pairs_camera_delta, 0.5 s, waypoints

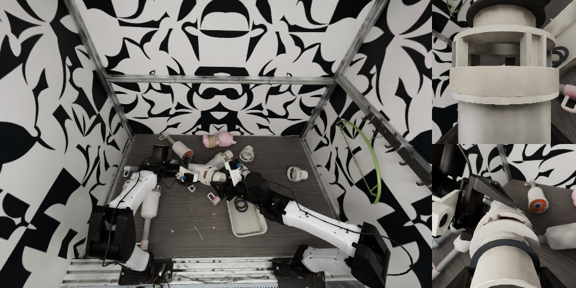R 11 145 737, -77 -23 60, 64 -32 70, 64. L -76 122 801, 90 11 42, -15 99 6, 71. Camera 900, 4 -65 -76

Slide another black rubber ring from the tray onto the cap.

R: position x=-13 y=-3 z=+11 rotation rx=-0.1 ry=-0.5 rz=+0.8 grip=-10 | L: position x=-1 y=+0 z=+1 rotation rx=+0.0 ry=-0.7 rz=+0.1 grip=-14
